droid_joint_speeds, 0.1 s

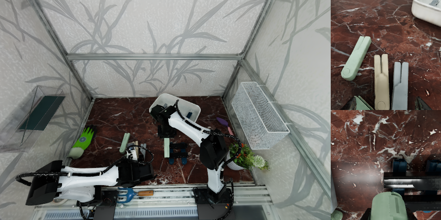R joints 41 111 99 -74 3 41, 292 -62 142, 7 0 -100, 0 -100 0, 32. L joints -76 77 42 -45 -57 -78, 190 119 135, 84 11 -54, 12 -99 0, 63. Camera -108 -38 891, 63 -2 -78, -2 -100 1

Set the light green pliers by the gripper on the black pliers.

[-0.66, 0.10, -0.10, -0.28, -0.19, -0.57, 1.00, 2.08, -0.26, 0.06, -0.11, 1.93, 2.05, 0.26]
